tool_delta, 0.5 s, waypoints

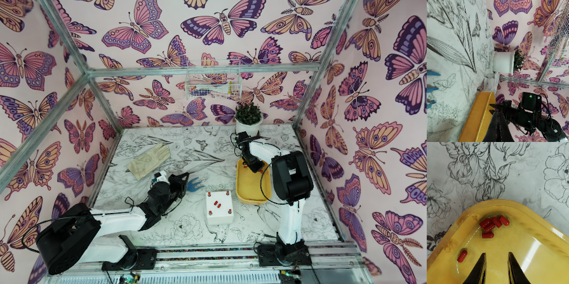R 204 810 521, 35 92 18, 50 -2 -87, 25. L -131 722 428, 44 22 87, 10 -97 20, 0. Camera 874, -1 76 65, 100 2 0

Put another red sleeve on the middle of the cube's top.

R494495529502499497499 L500500500500500500500
